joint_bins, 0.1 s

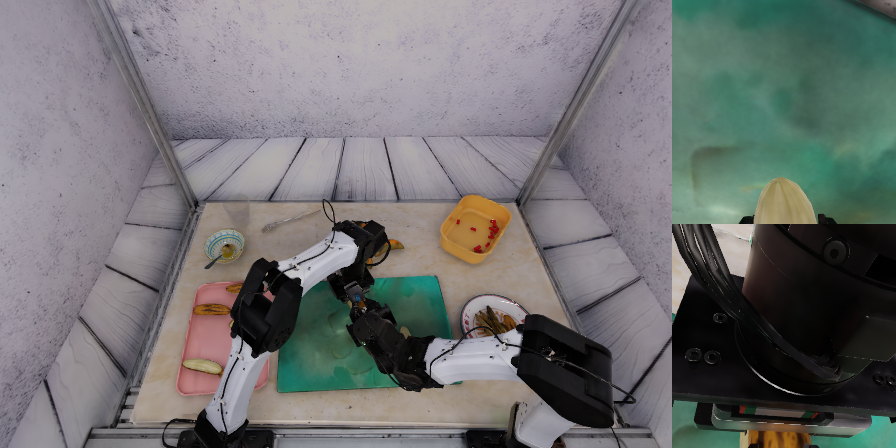R joints 64 96 42 23 42 5, 283 13 134, 89 27 -38, 38 -88 27, 15. L joints -40 127 107 -71 -1 -65, 332 36 75, 1 3 -100, 43 -90 -2, 24. Camera -133 63 888, 66 1 -75, 0 -100 -1

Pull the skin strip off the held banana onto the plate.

128 128 127 130 129 128 41 129 128 128 128 129 129 69
